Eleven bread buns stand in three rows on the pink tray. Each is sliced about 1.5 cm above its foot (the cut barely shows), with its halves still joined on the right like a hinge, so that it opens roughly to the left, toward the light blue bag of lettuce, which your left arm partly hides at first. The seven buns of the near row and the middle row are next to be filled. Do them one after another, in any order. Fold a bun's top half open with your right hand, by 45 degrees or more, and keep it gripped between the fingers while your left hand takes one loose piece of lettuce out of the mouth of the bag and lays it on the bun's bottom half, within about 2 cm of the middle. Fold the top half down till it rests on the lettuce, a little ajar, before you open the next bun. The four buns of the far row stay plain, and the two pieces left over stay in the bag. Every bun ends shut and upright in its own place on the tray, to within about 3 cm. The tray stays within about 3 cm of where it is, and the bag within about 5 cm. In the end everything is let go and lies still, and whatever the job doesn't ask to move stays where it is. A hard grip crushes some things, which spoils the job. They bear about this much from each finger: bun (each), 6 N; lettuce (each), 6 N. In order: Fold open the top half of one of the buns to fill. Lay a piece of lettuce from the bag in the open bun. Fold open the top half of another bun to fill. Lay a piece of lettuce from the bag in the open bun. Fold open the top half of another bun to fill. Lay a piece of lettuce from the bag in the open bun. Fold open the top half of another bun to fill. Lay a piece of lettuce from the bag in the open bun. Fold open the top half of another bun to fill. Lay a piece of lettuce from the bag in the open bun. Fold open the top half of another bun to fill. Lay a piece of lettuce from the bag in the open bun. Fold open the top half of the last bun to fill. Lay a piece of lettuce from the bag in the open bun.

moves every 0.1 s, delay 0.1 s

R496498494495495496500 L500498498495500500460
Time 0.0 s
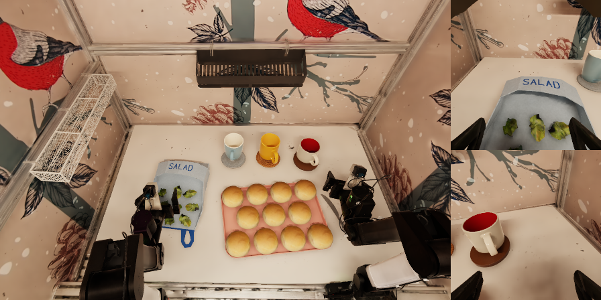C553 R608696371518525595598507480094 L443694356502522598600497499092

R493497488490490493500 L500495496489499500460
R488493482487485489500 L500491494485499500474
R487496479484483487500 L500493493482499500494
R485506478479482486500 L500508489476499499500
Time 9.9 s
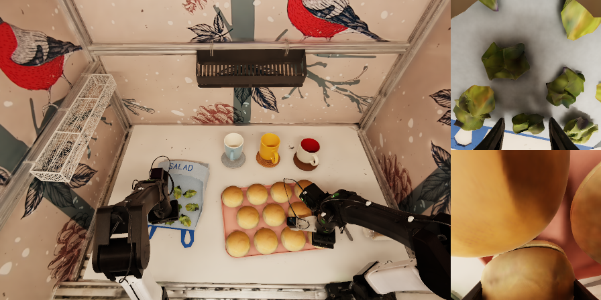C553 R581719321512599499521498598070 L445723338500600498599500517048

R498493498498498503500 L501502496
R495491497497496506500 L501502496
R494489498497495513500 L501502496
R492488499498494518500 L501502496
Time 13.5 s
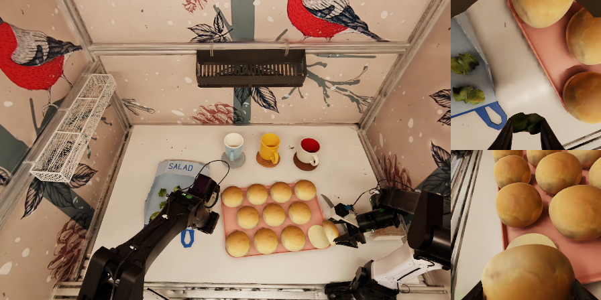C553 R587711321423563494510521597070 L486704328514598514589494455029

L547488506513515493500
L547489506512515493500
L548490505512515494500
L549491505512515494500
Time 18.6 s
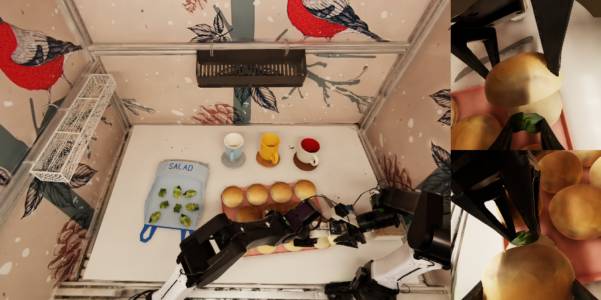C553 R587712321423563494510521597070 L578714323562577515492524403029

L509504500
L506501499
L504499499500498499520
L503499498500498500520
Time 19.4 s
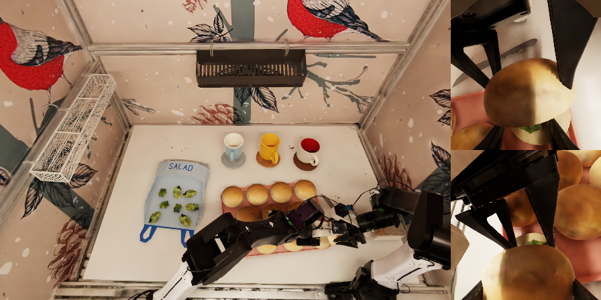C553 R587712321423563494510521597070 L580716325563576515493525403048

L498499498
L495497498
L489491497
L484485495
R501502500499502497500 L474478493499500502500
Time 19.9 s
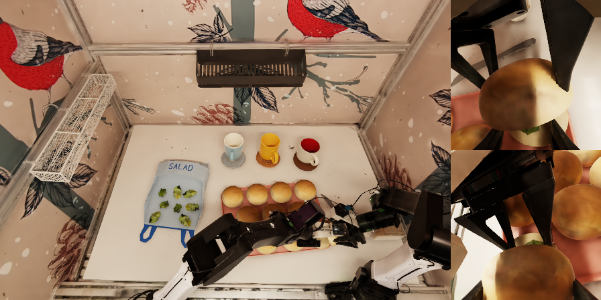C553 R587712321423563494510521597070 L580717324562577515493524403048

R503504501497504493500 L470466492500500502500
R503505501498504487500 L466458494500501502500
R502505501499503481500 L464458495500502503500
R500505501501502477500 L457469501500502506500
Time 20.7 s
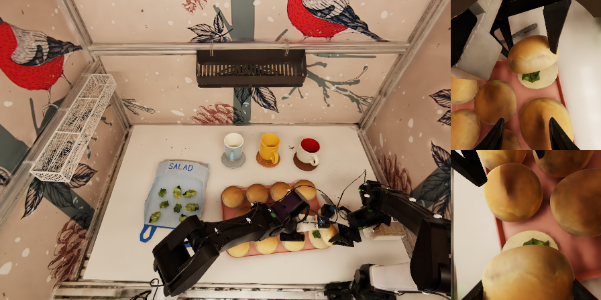C553 R585712321445583494516518597070 L561703325557581516493524403048

R505509505502506472500 L447493502497505508500
R505508506504506472500 L446493501497506508500
R505507508505506473500 L446495500497506508500
R504506509506505474500 L446496499497506508500
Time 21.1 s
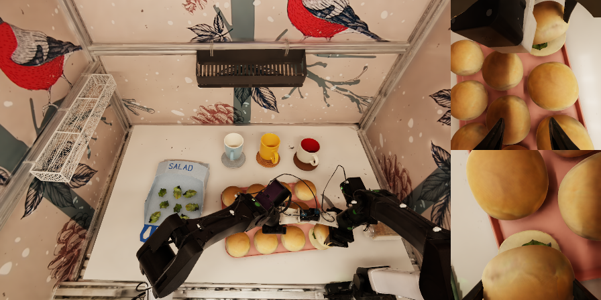C553 R583715320468595493519514597070 L547701330550585515492522403048

R503505510507504475500 L446497498496506509500
R501505510507503478500 L446497498496506509500
R500505511506502481500 L446497497496507508500
R500504511505502486500 L446496496496507508500
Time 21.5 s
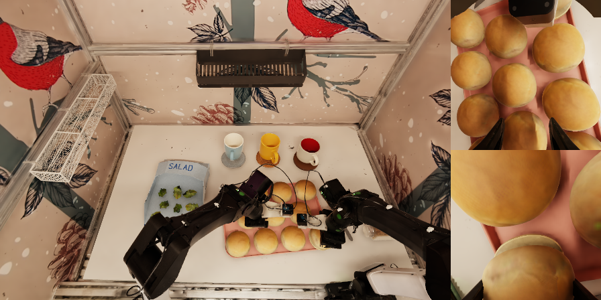C553 R582717319491599494520507598070 L533701334543589514489520403048

R499503510505501490500 L446496495496507508500
R500501510505502494500 L447497495496507508500
R500500510505501496500 L448497494495506508500
R500499510505501498500 L448497494495506508500
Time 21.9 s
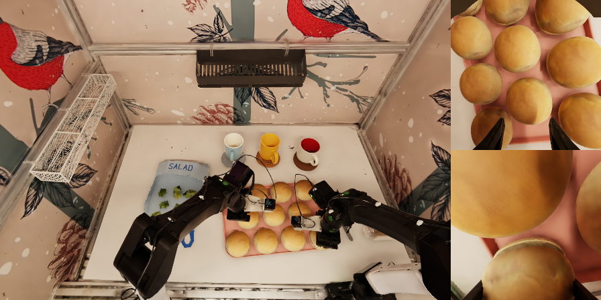C553 R582718319501600494520505598070 L518701339536593512486518403048

R500499509505501498500 L449496495496506507500
R499499509505500498500 L449493496496507507500
R499499509505500498500 L450492498497507507500
R499499509504500499524 L450491498498506508500
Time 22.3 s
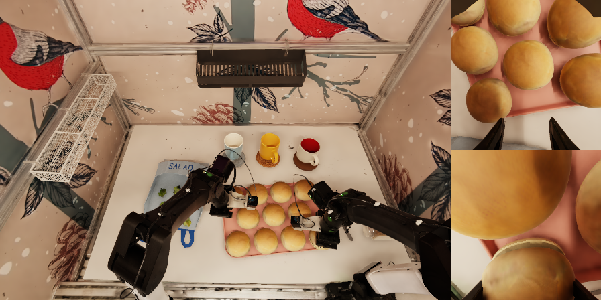C553 R582718320503600495521505598070 L503702342529595509484514402048

R499499509504500499524 L451492499498506508500
R498499507503500500514 L450493498497506508500
R498499504 L450493499497506508500
R498498501 L450496498496506508500
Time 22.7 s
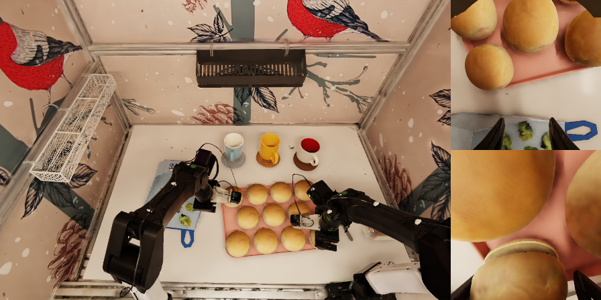C553 R582718322505600498521501598093 L489701346522597509482513403048

R499497500 L451499497494506509500
R499485500 L451502496493506509500
R499473499 L452504495493506509500
R499462500 L451504494493506509500
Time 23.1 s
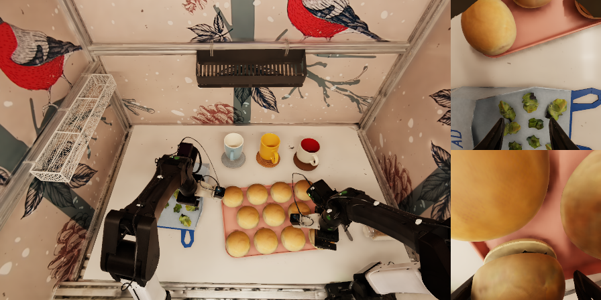C553 R582717323504600499521500598093 L474700351514599510479512403048

R500456498499499499500 L452504494493506509500
R495468504498499497500 L453506496493506508500
R490482510496499495500 L453509495493506508500
R487497514495499495500 L466519492492506508500
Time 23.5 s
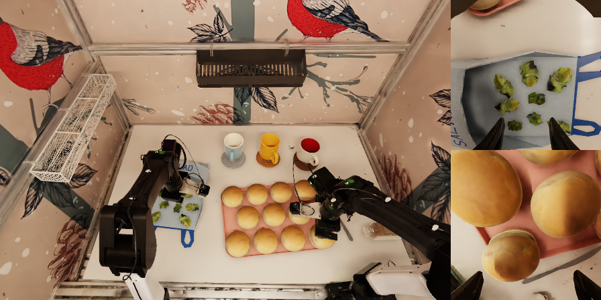C553 R578704328503600504520496598093 L460702355506599508477509403048

R487505517495500495500 L478528488492505508500
R493504510496500496500 L490523488494505505500
R493503510498500497500 L494524486494504503500
R492502510499499497500 L497522486495503501500
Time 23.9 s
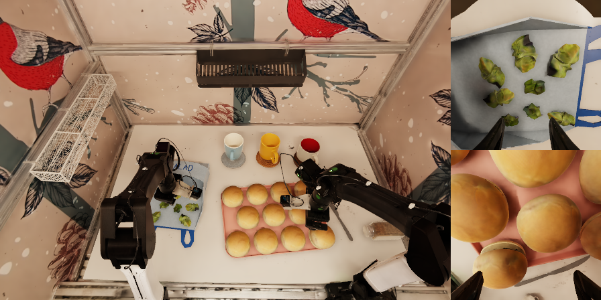C553 R573705334507600500519499598093 L452708356499600506475505403048

R494502507 L498519486495502500500
R494503507498499498500 L499518485495502500500
R495503507 L499514486495502500500
R495503507498500498500 L499513486495502500500
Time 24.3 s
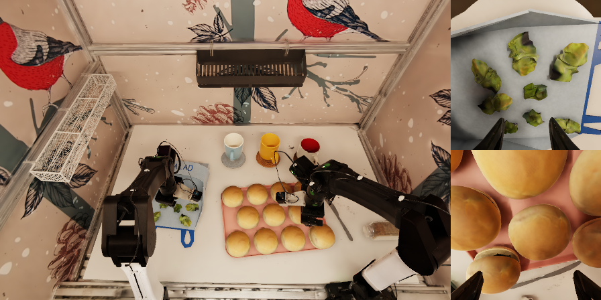C553 R571705337508600500518498598093 L452712356498600506474506403048

R496503505499499497500 L499510485494502500500
R497502503499499497500 L500508483494502499500
R497502504 L500507483493502499500
R499502502 L500506482493502499500
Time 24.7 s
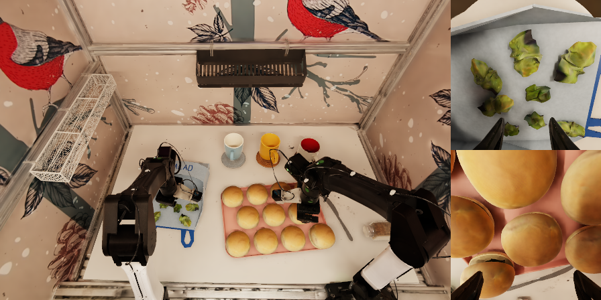C553 R569706340510600501518498598093 L452714357497600507474506404048

R499502502498500498500 L500506482493502499500
R499503502498499497500 L500505483494502499500
R498502502498499497500 L500503487495501499500
R500502499498499497500 L501500492497501499500
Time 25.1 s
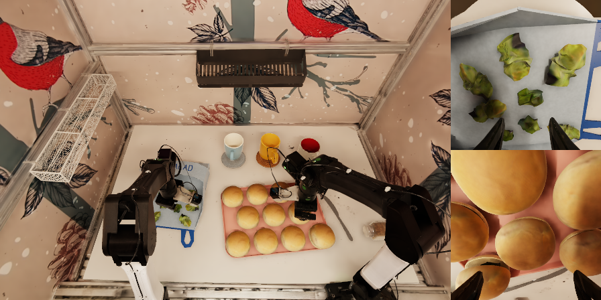C553 R567706343511599501517497598093 L452715354497600503473503404048

R502502496498500498500 L501498497
R504501495497500498500 L502499499
R504501495497500498500 L501498500
R504501495497500498500 L501499501
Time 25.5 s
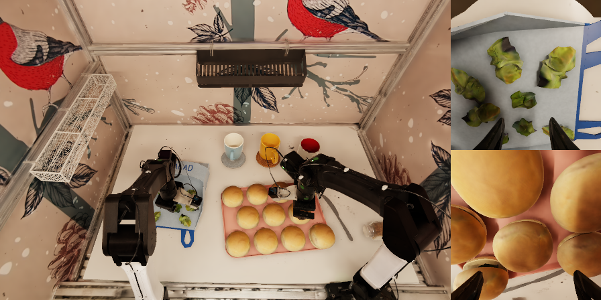C553 R567706343511599501517497599093 L452716352498600501472500404048

R503502495
R502501497 L500499501
R501501498 L500499501
hold
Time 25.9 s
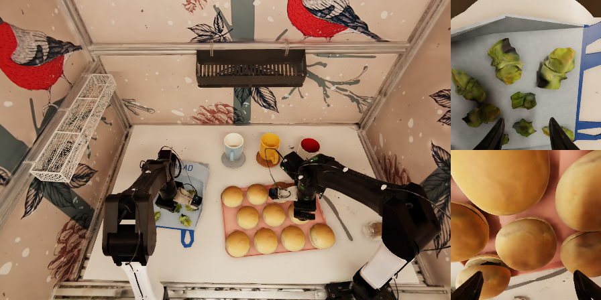C553 R567707342513599499517499599093 L452716352498600501472500404048

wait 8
L500498501
L500499501
L500499501
L500498501
L500498501
hold
hold
hold
hold
R500510501500501501500 L500501502
R500520502500502501500 L500502502
R500528502500503501500 L501504503
R502533500500504500500 L501505504
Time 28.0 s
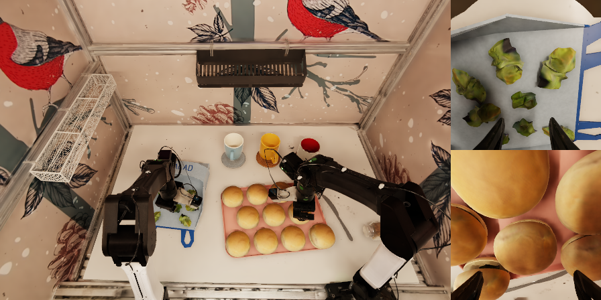C553 R567709343513599499517499598093 L452715352498600501472501404048

R501529500501504500500 L501507504
R501524502501503501500 L500509503
R500515503502503501500 L500511503
R501509502 L500513501
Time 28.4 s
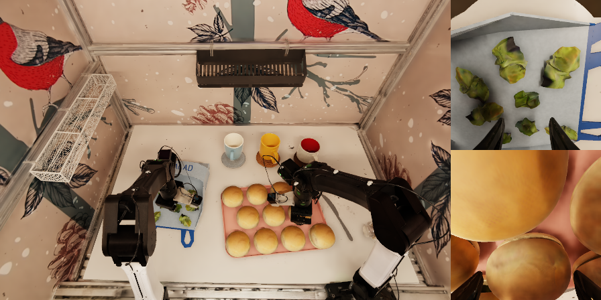C553 R567717342513599498520499598093 L452715353498600503472502404048

R501506500 L500515500
R503505498 L500517498
R504505497 L500518497497499500500
R504505497 L500519497496499500500
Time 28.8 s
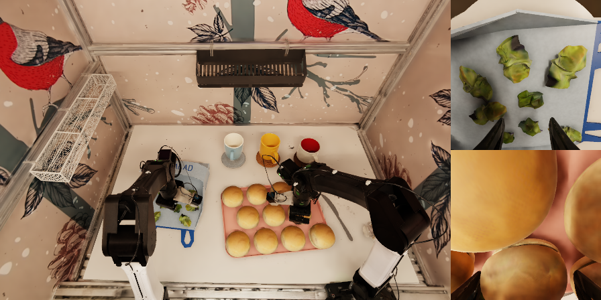C553 R567718343513599499521498598093 L452716354498600505472504404048

R503503497 L500519497496499500500
L500518497496499500500
R500500500500500501476 L500517497496499500500
R500499500500500501476 L500517496496499500500
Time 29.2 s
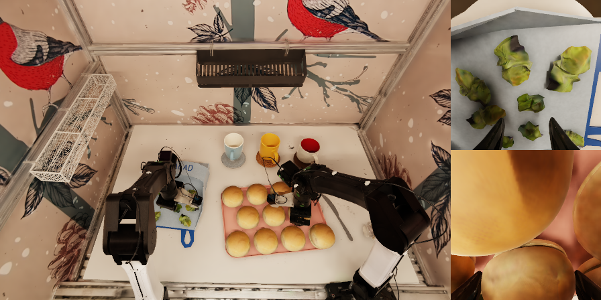C553 R567719342513599499521499598088 L452718354498600505472504404048

R500499500500500501486 L500517496496499500500
L500517496496499500500
R501497500 L500517496496499500500
R501495500 L500517496496499500500
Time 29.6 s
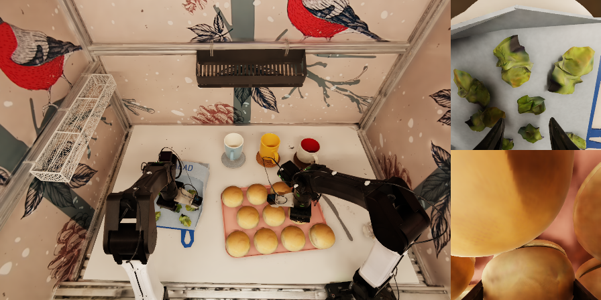C553 R567719342513599499521498598070 L452718354498600505472504404048

R497491500499498504500 L500516495496499500500
R494487499499497508500 L500515495496499500500
R493483500499497514500 L500516495496499500500
R492480500499496518500 L500516496496499500500
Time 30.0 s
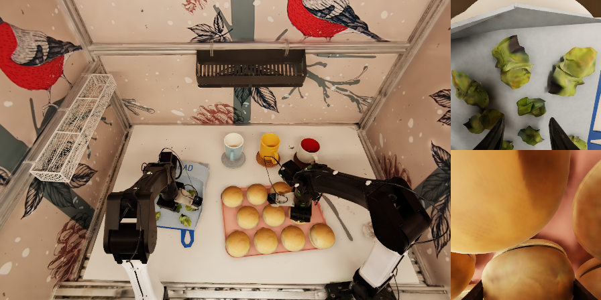C553 R567718342510599498521500598070 L452719354498600505472504404048

R495481499499496522500 L500516496496499500500
R495484499499496525500 L500516496496499500500
R495487499499495526500 L500515495496499500500
R493487499500495528500 L500515495496499500500
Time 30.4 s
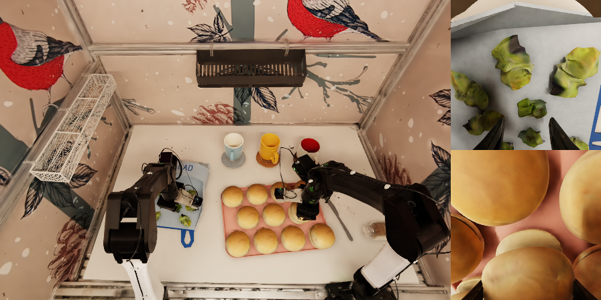C553 R569714342491600496522506597070 L452720355498600505472505404048

R492486500501494528500 L500514495496499500500
R491485500502494529500 L499514495496499500500
R491484501502494530500 L500512496496499500479
R491484501503495530500 L500507497498499500479
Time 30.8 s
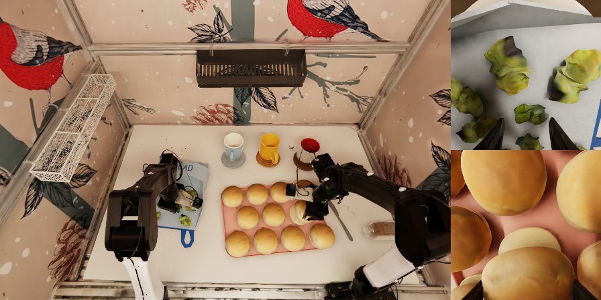C553 R571713342468595494521513597070 L452723354498600503472502404044

R492484501503495530500 L500502499499500500489
R492483502504495530500
R493485502504495530500
R494490501503495529500
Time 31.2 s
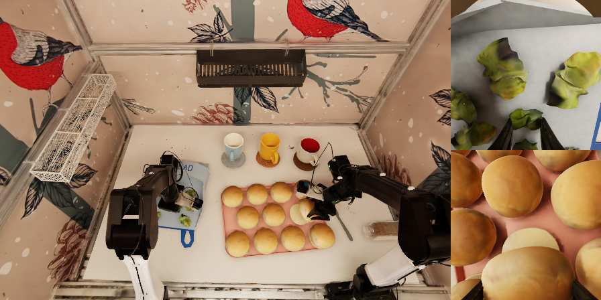C553 R572711342446584495518517597070 L452724353498600501472501404029

R495496500501496526500 L500497500
R496499500500498524500 L500494501
R495499499500498519500 L500482500
R495498499500499515500 L500470501500500499500
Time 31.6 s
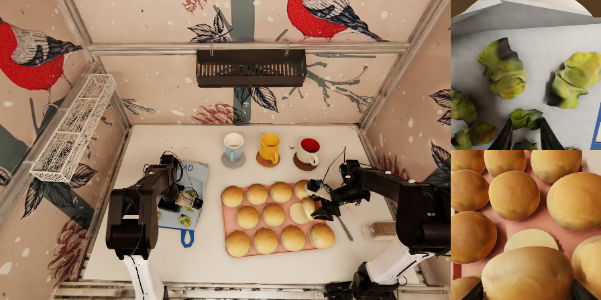C553 R574712343431572495514520597070 L452723353498600501472501404029

R493496499501498511500 L503457501501500497500
R493495499501498508500 L505447501503499494500
R493495499500498507500 L518447498503499493500
R494496499500499506500 L529452495503499492500
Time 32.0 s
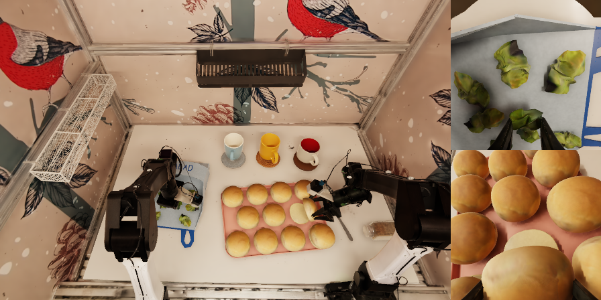C553 R574712343426567495512520597070 L453715354501600501473501404029

R494496499499499506500 L538464492502499491500
R494496499499500506500 L545472491501499491500
R495496499499500505500 L547475492502498490500
R497496499499500503500 L547476494503497490500
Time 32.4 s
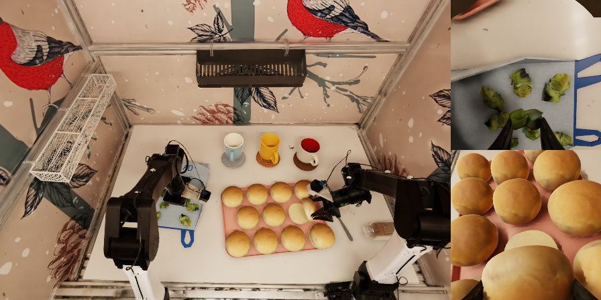C553 R573712343424565495511521597070 L464708352508600501473503404029

R498497499 L546477495504496490500
R499498499 L546479496504496490500
L547482496504496490500
L547484497504496490500
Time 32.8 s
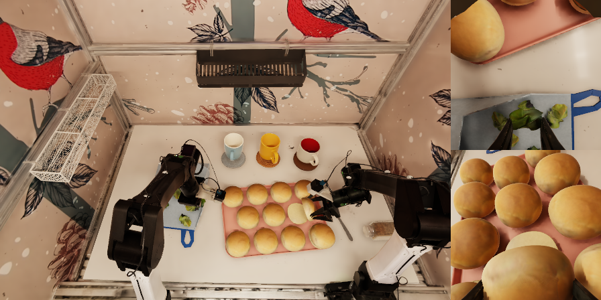C553 R573711343423563495511521597070 L479705350516599502474506404029

L547485497505496490500
L547485498505495489500
L547485499505495489500
L548485500506495489500
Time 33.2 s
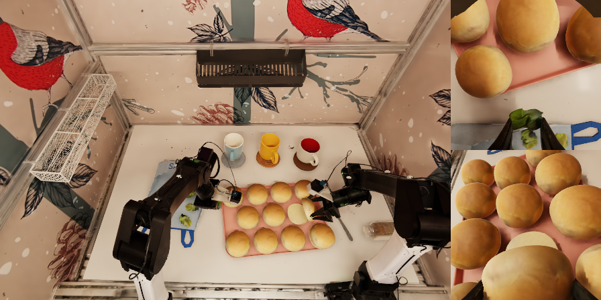C553 R573711342423563494511522597070 L493705347523597502476508403029

L549485500506496489500
L549486500505496488500
L549485501505496488500
L549487502505496488500
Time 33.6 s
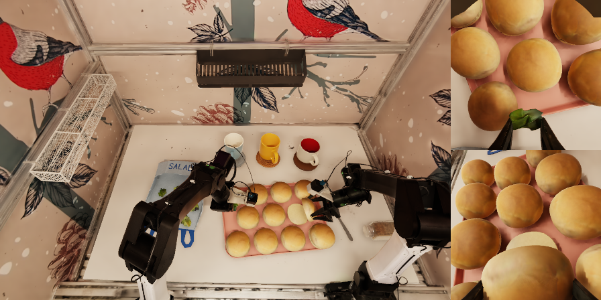C553 R573711342423563494511522597070 L508704345531595505478512403029

L549489501504496488500
L550491502504496488500
L550493502503496489500
L551494503504496489500
